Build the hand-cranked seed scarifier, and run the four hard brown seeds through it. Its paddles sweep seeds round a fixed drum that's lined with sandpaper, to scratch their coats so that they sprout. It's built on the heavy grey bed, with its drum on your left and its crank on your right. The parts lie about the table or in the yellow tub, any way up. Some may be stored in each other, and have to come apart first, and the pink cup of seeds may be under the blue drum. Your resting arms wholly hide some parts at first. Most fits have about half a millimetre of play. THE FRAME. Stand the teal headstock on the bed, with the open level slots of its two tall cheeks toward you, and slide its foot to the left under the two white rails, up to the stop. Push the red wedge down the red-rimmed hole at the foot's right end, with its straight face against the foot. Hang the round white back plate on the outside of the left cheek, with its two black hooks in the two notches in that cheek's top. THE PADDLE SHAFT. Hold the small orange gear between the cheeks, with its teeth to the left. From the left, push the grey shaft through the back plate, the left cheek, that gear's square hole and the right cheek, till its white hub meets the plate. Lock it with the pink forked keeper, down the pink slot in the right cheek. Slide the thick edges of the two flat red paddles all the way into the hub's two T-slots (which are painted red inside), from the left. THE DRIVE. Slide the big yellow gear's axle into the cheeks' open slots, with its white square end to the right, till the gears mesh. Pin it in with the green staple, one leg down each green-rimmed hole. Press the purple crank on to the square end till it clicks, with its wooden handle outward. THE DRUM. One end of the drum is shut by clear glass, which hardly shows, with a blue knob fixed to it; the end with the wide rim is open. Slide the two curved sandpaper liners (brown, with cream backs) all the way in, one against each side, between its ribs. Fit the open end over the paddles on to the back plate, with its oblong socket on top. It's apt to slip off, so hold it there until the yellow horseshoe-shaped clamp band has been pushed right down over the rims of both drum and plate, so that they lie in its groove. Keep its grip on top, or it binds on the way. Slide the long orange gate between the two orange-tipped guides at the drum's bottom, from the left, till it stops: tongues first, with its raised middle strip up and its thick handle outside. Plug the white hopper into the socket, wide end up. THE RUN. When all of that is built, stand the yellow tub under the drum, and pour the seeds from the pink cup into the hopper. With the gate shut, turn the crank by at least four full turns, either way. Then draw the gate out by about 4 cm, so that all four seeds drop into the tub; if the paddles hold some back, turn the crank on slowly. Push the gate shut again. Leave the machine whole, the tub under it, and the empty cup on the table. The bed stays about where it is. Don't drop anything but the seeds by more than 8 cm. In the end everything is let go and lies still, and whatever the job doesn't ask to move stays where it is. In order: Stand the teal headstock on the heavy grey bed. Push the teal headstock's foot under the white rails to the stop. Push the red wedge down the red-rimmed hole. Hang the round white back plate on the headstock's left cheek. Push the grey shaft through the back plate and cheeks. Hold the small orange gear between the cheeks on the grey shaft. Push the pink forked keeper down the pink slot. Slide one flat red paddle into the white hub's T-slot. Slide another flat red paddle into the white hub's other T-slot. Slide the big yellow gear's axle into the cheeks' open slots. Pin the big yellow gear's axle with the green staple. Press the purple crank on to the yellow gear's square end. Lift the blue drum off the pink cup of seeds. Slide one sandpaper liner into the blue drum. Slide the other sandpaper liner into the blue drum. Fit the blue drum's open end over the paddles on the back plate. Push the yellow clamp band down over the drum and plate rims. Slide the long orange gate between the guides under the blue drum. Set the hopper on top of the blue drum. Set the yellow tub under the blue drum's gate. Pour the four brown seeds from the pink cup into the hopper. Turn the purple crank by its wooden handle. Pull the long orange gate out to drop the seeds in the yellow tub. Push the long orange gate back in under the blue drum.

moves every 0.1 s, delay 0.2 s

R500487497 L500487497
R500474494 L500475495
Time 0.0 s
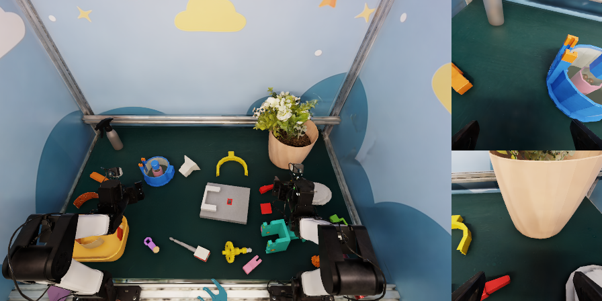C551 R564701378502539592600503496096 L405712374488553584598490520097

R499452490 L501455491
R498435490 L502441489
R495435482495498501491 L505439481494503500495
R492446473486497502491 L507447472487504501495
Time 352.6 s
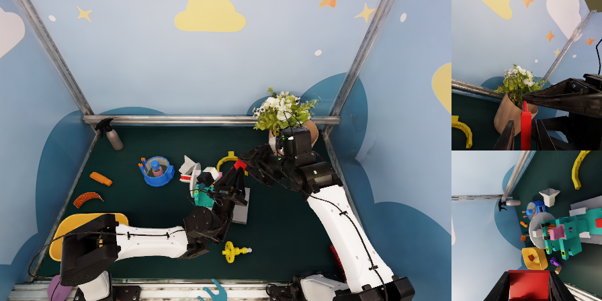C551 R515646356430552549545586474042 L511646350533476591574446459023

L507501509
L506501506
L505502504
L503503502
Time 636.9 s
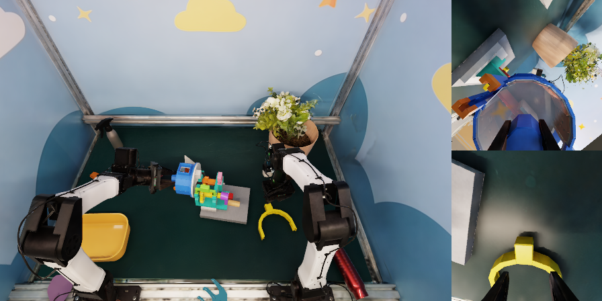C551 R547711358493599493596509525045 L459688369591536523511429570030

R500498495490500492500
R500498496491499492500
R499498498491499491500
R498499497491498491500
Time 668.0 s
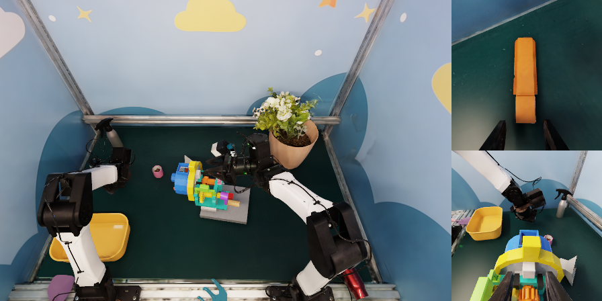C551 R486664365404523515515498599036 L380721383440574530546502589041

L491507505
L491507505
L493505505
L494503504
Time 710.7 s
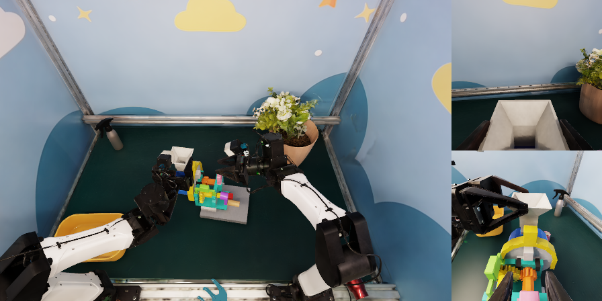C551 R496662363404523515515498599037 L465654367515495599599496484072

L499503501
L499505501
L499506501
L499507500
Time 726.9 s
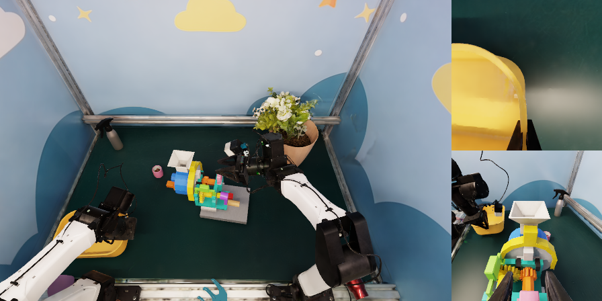C551 R496662363404523515515498599037 L416707326489596528599510502005

L504500499500504500495
L507500498500508500495
L509500497500512500495
L511501496500515500495
L512502494499516500495
L513505493498517500495
L513506492497517500495
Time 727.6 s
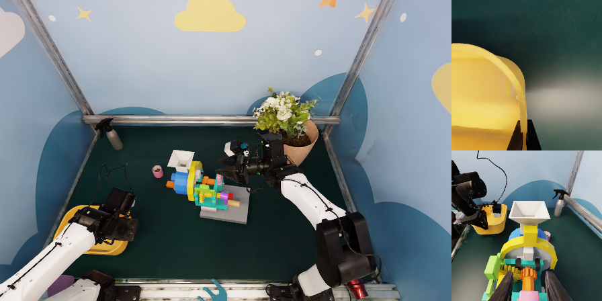C551 R496662363404523515515498599037 L418706326491595530599512492005

L513507491497517499495
L513507490497517499495
L514508490497517499495
L514509489496518499495
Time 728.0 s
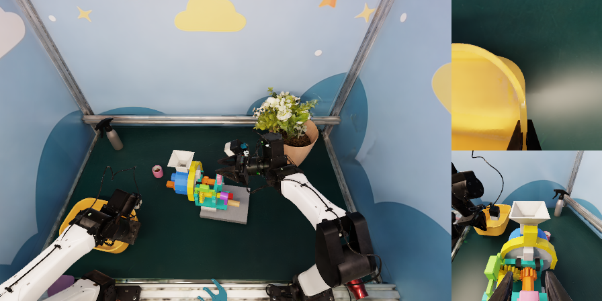C551 R496662363404523515515498599037 L421705325495595532596513477005

L513510489496518499495
L513510489496518499495
L513510489497518499495
L513510489497518499495
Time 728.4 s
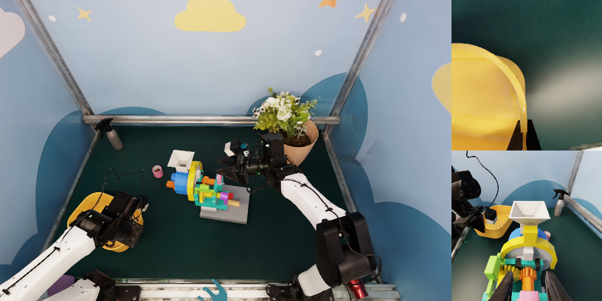C551 R496662363404523515515498599037 L424705324499595532591514461005

L513509489497518499495
L513509490498518498495
L513509490498518498495
L513509490498518498495
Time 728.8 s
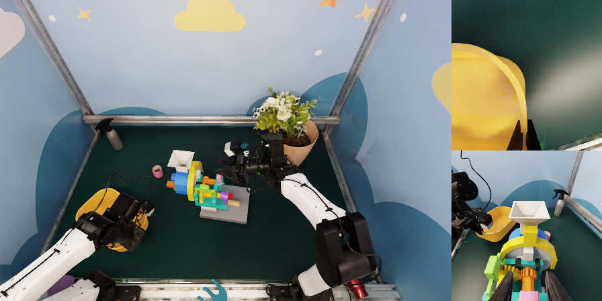C551 R496662363404523515515498599037 L426706323503595530583515447005

L514508491498518498495
L515508491498518498495
L515508491498518498495
L515508492498518498495
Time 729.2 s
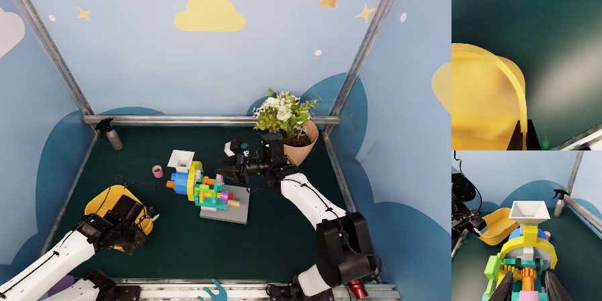C551 R496662363404523515515498599037 L428706321506595529575515435005

L514508492498518497495
L514508493498518497495
L515508493498518497495
L516507494499519497495
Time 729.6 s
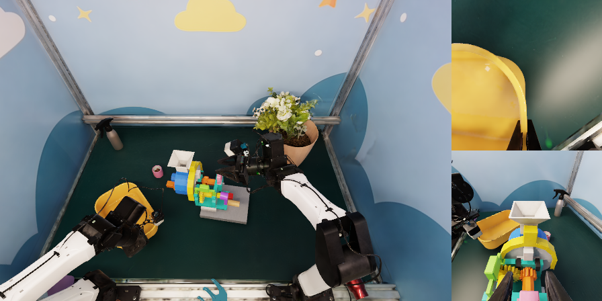C551 R496662363404523515515498599037 L431707320510596528563515424005

L516507494498519497495
L516508495498518497495
L516508495498518497495
L517506496498519497495
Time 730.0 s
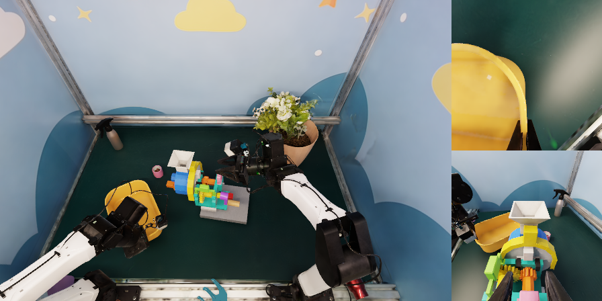C551 R496662363404523515515498599037 L434707319514596526548516414005

L517506496498519497495
L517505497498519497495
L518503498499519496495
L519501499500519495495
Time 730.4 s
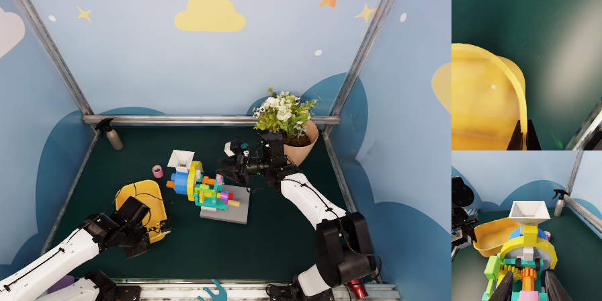C551 R496662363404523515515498599037 L436708318516596522534515407005

L520500500500519494495
L522499502500519494495
L524498505499519494495
L526497508500519494495
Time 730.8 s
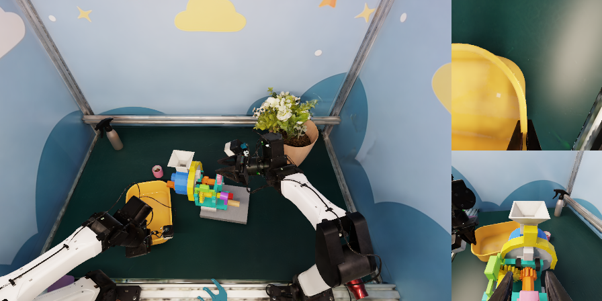C551 R496662363404523515515498599037 L438709318519597518518515403005

L527497510500519494495
L527497512500519494495
L527497514500518494495
L527497519500515493495
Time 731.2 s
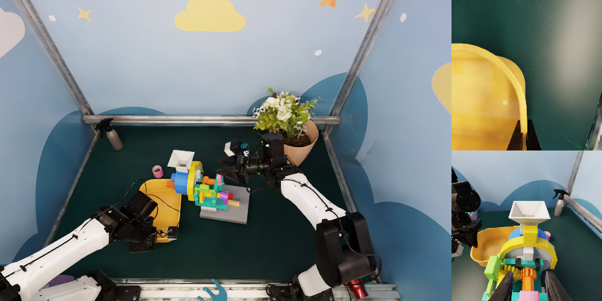C551 R496662363404523515515498599037 L442709321521597514502514401005

L527498523499511493495
L525498525499508493495
L522499524499505493495
L518499520499503493495
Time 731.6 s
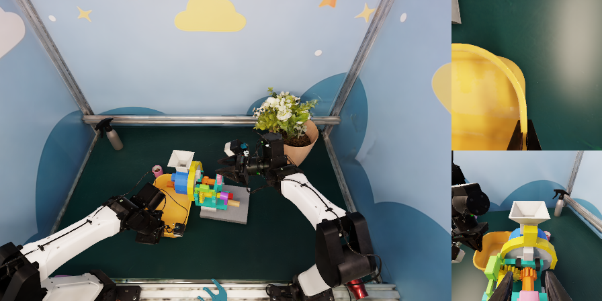C551 R496662363404523515515498599037 L447709327522597511488513402005

L516501515499502494495
L514502512498502494495
L513503511498501494495
L512503510498501494495
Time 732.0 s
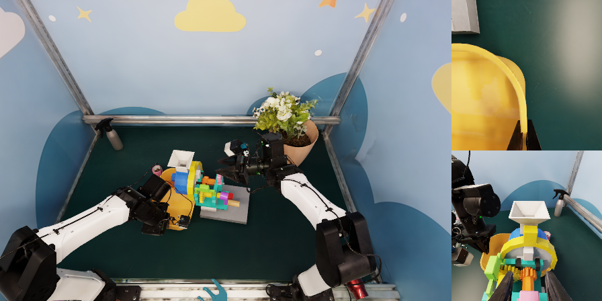C551 R496662363404523515515498599037 L450709333523597511486514402005

L512502508498501494495
L511504505498501494495
L511506503497501494495
L510508502497500494495
